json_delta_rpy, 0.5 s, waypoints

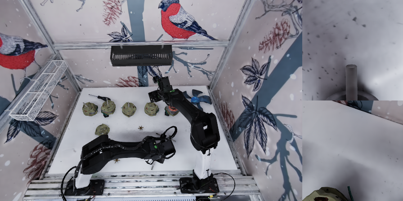R 499 -96 197, 67 28 -69, 40 -92 2, 93. L 162 -91 28, 28 -11 -95, -43 -90 -2, 43. Camera -121 -56 880, 64 0 -77, -2 -100 -1

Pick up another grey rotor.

{"right": {"position": {"x": -0.9, "y": 1.6, "z": -1.8}, "rotation": {"roll": 0.0, "pitch": 0.2, "yaw": -0.1}, "grip": 0.96}, "left": {"position": {"x": 25.8, "y": 47.6, "z": 48.4}, "rotation": {"roll": -2.4, "pitch": -5.9, "yaw": -1.6}, "grip": 0.00}}
